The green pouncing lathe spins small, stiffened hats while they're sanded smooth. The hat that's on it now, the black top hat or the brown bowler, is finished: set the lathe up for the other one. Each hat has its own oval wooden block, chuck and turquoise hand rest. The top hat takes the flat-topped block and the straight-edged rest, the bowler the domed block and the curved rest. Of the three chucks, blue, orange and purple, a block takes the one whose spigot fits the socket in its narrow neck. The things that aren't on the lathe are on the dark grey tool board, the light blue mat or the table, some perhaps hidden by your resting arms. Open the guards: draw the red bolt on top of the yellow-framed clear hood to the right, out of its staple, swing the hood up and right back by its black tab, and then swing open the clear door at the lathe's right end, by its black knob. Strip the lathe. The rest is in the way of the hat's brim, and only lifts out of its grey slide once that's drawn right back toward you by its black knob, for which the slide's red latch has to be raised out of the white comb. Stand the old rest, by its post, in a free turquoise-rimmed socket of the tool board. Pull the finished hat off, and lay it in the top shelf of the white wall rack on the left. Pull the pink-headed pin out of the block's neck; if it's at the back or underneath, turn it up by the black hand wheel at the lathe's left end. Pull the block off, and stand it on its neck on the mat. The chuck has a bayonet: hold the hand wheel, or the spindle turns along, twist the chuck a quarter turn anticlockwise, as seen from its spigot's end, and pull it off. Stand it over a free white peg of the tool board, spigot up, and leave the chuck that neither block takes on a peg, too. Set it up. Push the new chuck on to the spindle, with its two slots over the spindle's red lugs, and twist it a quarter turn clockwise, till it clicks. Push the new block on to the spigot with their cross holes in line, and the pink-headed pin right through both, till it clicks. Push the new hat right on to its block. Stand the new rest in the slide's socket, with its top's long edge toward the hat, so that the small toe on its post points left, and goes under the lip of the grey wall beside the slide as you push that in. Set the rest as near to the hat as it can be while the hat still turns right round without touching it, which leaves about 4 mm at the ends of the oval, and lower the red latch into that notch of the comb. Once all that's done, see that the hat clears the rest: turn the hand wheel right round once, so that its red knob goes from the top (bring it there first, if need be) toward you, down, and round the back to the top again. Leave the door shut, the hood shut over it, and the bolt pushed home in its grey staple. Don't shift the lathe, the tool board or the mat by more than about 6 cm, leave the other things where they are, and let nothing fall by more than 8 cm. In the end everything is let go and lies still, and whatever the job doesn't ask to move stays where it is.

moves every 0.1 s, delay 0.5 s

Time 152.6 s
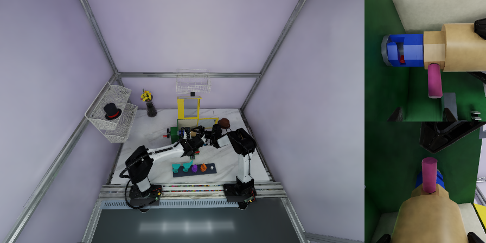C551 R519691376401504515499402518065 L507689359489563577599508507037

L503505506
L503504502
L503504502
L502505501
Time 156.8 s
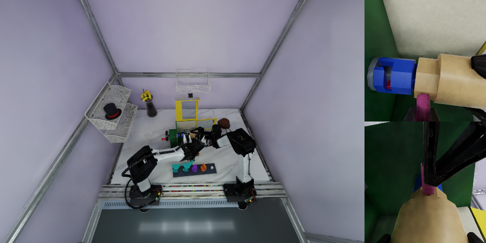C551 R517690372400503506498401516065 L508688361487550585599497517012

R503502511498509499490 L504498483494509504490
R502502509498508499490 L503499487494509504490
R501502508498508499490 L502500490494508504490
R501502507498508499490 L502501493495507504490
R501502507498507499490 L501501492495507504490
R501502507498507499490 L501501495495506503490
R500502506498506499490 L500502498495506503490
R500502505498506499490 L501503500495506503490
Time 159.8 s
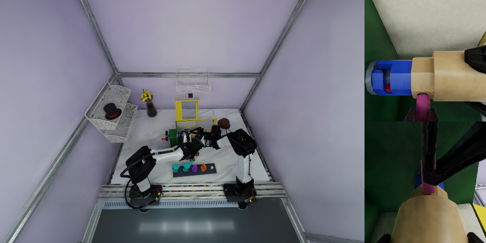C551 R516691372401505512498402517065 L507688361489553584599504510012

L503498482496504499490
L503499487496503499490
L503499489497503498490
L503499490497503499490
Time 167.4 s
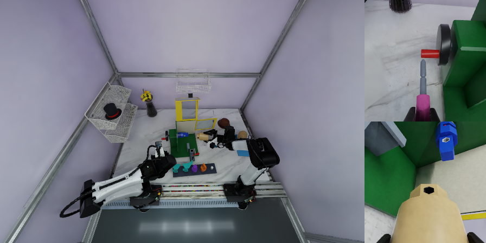C551 R546695370411531533488414550064 L464680336488547588599498514012

R514469494505500497490 L506519538504516498490
R514467497506500497490 L506519541505516498490
R507465502509497499490 L512509531506515497490
R508465503509498499490 L511503533509515496490
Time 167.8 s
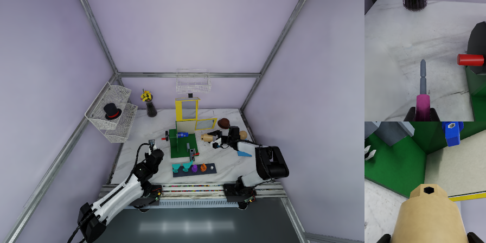C551 R554695366418544537485422561064 L452687343484548586599502517012

R510465503508499499490 L508501536511514496490
R512464503508500498490 L501507539510511497490
R514462504508501497490 L502513540509511498490
R516464504507502496490 L506507542511511498490
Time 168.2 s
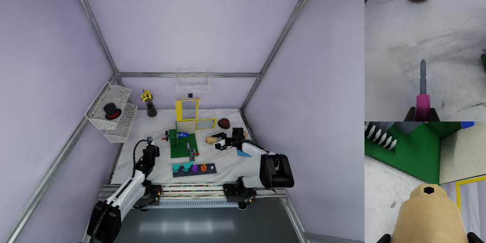C551 R561695361426556538484431570064 L447698353486553583599505514012

R514466505507501497490 L507497541514511497490
R516468505506502497490 L508492545515510497490
R517469506505503496490 L508490549516509498490
R513469508507501497490 L510491542513509498490
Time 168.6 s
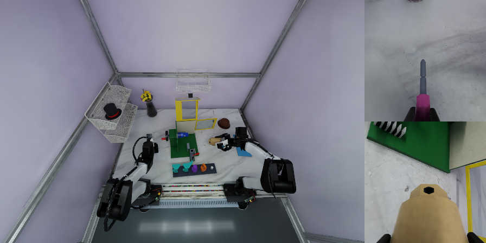C551 R567694359435565538484439578064 L444705362490553584599504510012

R516469509506502496490 L509498539511508499490
R520470509504504495490 L508503538511508499490
R525472509502506493490 L508515533509507499490
R527475509501507492490 L509521524507507499490
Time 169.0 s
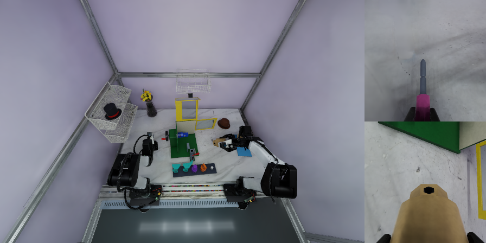C551 R576694355445576536487450585064 L442710373493551586600502507012

R528479509499508492490 L510514514507506498490
R529483509498509492490 L510505509508506498490
R530485511497509492490 L509502504506506498490
R531487512498510492490 L509501501504506498490
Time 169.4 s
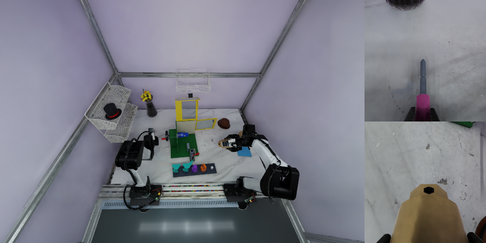C551 R585692353458584533491460591064 L442715385495547588600502505012

R532487513498510492490 L509501500502506499490
R532488514498511491490 L509501499502506499490
R532489515498511491490 L509501499502506499523
R532490515498511491490 L509501499502505499523
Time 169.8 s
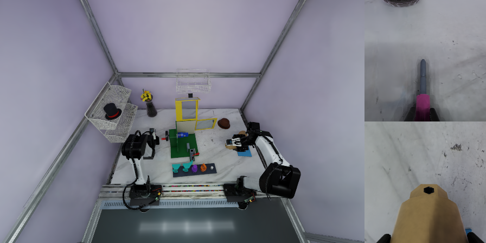C551 R596691350475594525499474597064 L442719388495543590600502504012

R534493515497512490490 L508502499501504499518
R535495515496512490490 L506503498501503499500
R523494517501508493490 L504502498
R519499518502507494490 L503502497
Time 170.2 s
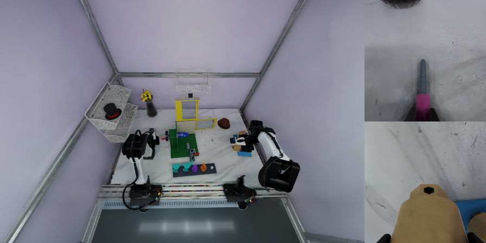C551 R608692348492599512510488599064 L442719388496542590600502503015

R515501518503507495490 L501501498
R514503520503506496490
R512504522504506497490
R509503524506504498490
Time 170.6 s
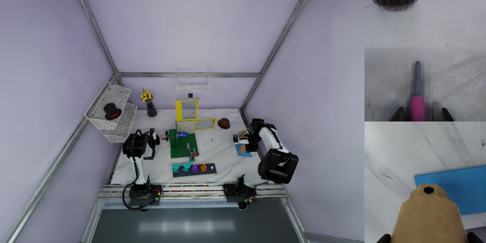C551 R620694346506600497523501597064 L444719388500541591600501500033

R507502525508503499490
R505502525509503500490
R504501526509502500490
R504503527509502500490
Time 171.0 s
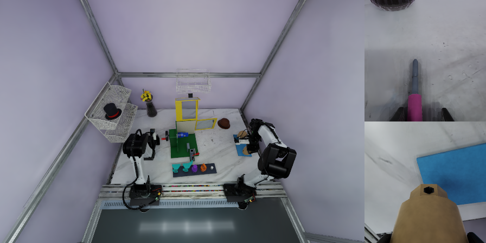C551 R624697344514598487531508595064 L444719388500541591600500500033

R504503527509501501490
R503502528510501501490
R501499529512500502490
R500497529513499503490
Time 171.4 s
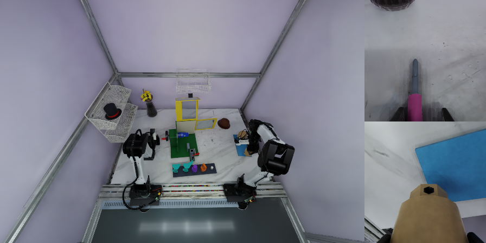C551 R627700343518597482536511593064 L444719388500541591600500500033

R498496529513498503490
R498496528512498504490
R498496528512498504490
R498497528512498504490
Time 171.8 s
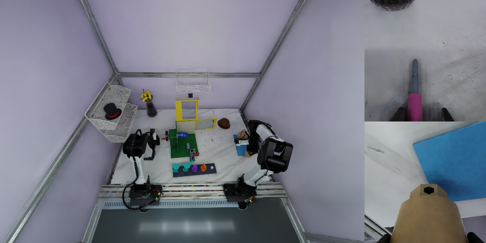C551 R628702343520595478539513591064 L444719388500541591600500500033

R496498525511498504490
R495500517508498504490
R496501511505498504490
R497501506503498503490
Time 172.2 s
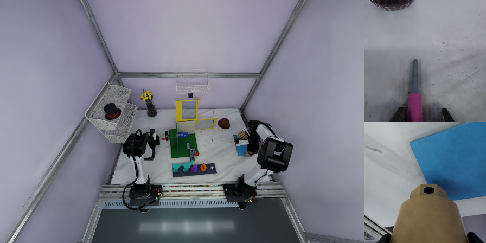C551 R629701344521595479540511591064 L444719388500541591600500500033

R498500503
hold
hold
hold
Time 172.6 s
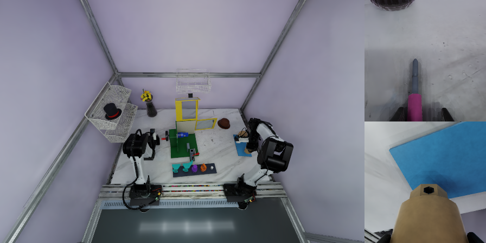C551 R629701349519597487539504592064 L444719388500541591600500500033

hold
hold
hold
hold
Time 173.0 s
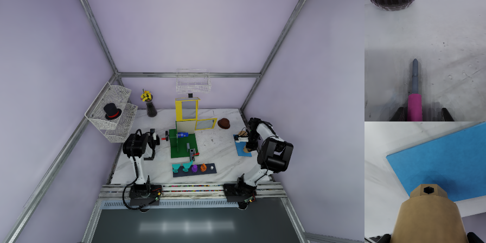C551 R628701350518598489538504593064 L444719388500541591600500500033

hold
R498508498 L500488496499500499500
R495516498500500499490 L500477492
R495520498 L498468492497500493500
R496520498 L495464496495499488500
R497513501 L493472497491499482500
R498509501 L493480498488499479500
R497507500 L496484498487500478500
R497506499 L499486496487501479500
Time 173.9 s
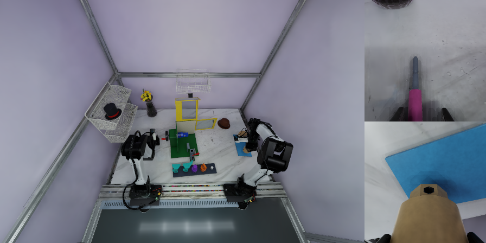C551 R627704349517598489538504593064 L444714386501542591600500499033

R497506498498501499523 L501485495488501479500
R497506497498501499523 L502483494489501479500
R497506497498501500516 L503482493490500479500
R499505497 L504481493491500478500
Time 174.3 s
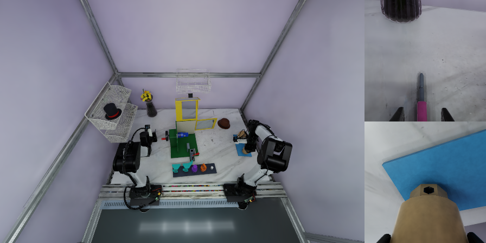C551 R628706350518598490537502593064 L440705386505547588599484503033

R500488498 L506482492492500480500
R500471499 L506482493493500481500
R500456500 L507482493494500483500
R491460502501500504500 L507480491493500481500
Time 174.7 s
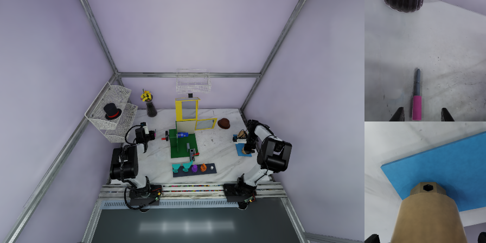C551 R627706350519598490538502593086 L439701385514555582594466506033

R481471499500499508500 L507478490493500479500
R466480498500498515493 L509477488493499477500
R455482502501498520493 L511478486493499477500
R459483504502498519500 L511481488494500481500
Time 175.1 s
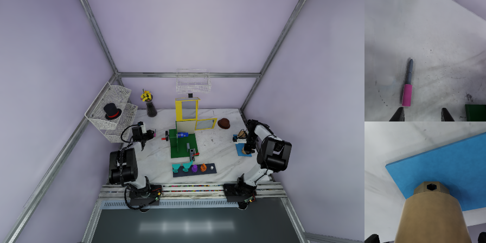C551 R627702351518598489538503592086 L440700382523559577586451512033

R457483506503499521495 L511481489494500481500
R454484506502499523495 L511480489494500481500
R459485506502499521500 L509480490496500483500
R455485507502498523495 L509480489496500483500
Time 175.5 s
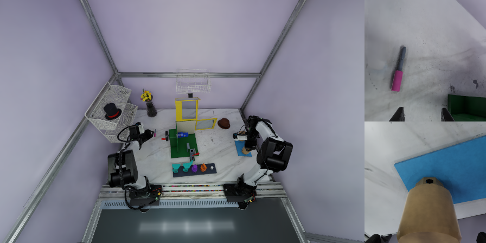C551 R621697352510599489536506593080 L442697378534561572575437518033

R453486507501498524495 L510480489496500482500
R457487506501499522500 L509481491496500485500
R455485507502499523495 L510481490496500484500
R452483507502499525495 L510481489496499483500
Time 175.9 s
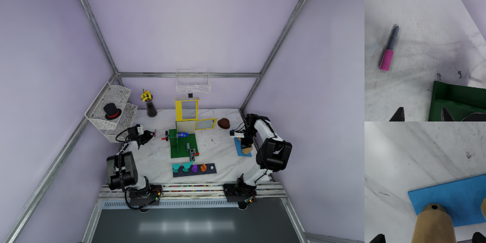C551 R610693355493599492533509594075 L445696374543560567563427525033

R457484508502499522500 L508481490497499485500
R455483509502499524495 L509482488496499484505
R453482509502499525495 L510485486494500482505
R458482509502499523500 L510488487495500484500
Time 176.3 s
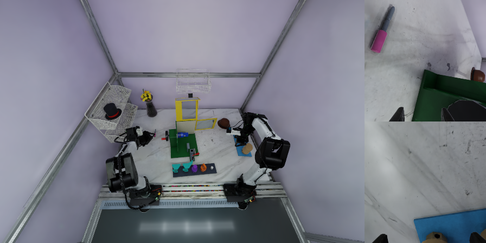C551 R598692357475597493529514595069 L447695370551558563552421531033

R459482509502499522495 L511489484493500482500
R460481511503499522495 L513488481493500480500
R459482512503499522493 L513487479491500478500
R459482513504500523495 L514486478491500476500
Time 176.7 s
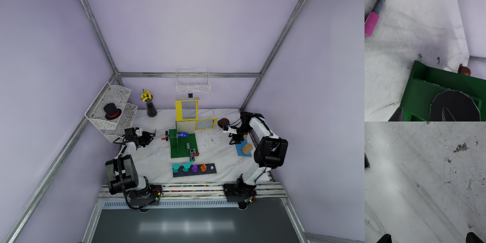C551 R587690359458590494524518595062 L449691367557554562540416536037

R460483514504500523494 L515485478491500476500
R460484513505500523500 L516486478490500475500
R461486512504500522500 L516485478490500475500
R461488511503499522500 L515484479490500475500
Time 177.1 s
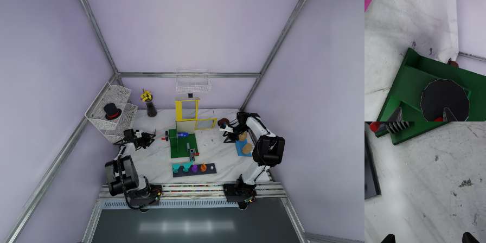C551 R576688360443582492518522596056 L451690363564549559526414543037

R462489511502499522500 L511486484493500481500
R463491510502499522500 L507487490496500487500
R464492510502500522500 L504489494499501492500
R465491510503500522500 L503490496500501494500
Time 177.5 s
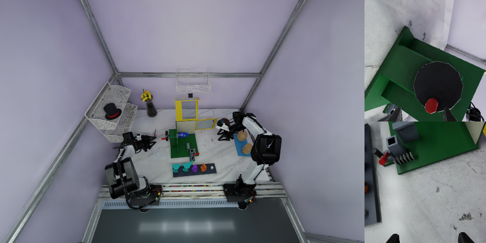C551 R565686363430571494513521597050 L455689358573540556508415552037

R466491511503500522500 L502491496500501495500
R466491512504499522500 L502492496500501496500
R467492512504499522500 L502493497500500497500
R467493512504499522500 L502495498
